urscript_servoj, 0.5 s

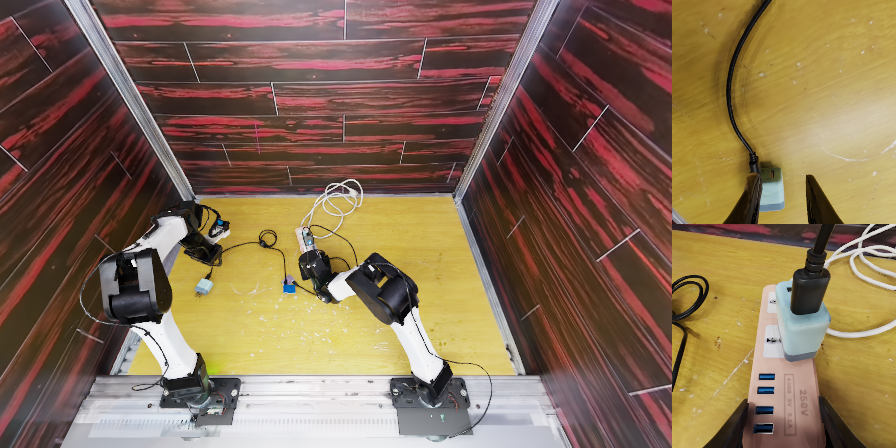R joints 45 127 64 31 24 14, 419 35 30, 83 28 -48, 32 -95 0, 48. L joints 9 107 82 -58 6 31, 368 346 83, 10 -7 -99, -39 -92 2, 33. Camera -128 -64 891, 63 1 -78, 0 -100 -1
servoj([0.7926, 2.2110, 1.1168, 0.5388, 0.4110, 0.2488]) # right
rq_move(123) # right
servoj([0.1542, 1.8758, 1.4240, -1.0120, 0.1004, 0.5468]) # left
rq_move(165) # left

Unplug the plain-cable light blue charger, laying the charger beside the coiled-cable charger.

servoj([0.7802, 2.1922, 1.1177, 0.5088, 0.4094, 0.2468]) # right
rq_move(243) # right
servoj([0.1323, 1.8109, 1.3977, -0.9357, 0.1580, 0.5805]) # left
rq_move(164) # left
